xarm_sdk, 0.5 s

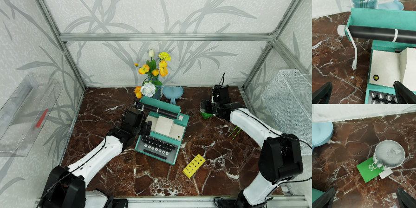R 467 -228 143, 66 -5 -75, -11 -99 -3, 95. L 361 163 152, 73 -12 -68, -20 -98 -4, 97. Camera -79 74 873, 61 0 -79, 0 -100 0
right.set_servo_cartesian([467.5, -227.5, 142.7, -177.9, -41.2, -7.5])
right.set_gripper_position(838)
left.set_servo_cartesian([360.9, 163.1, 152.0, -176.3, -47.2, -14.3])
left.set_gripper_position(850)

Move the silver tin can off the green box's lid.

right.set_servo_cartesian([498.2, -296.1, 118.1, -180.5, -39.8, 1.2])
right.set_gripper_position(846)
left.set_servo_cartesian([351.4, 47.8, 165.9, -180.0, -28.4, -20.4])
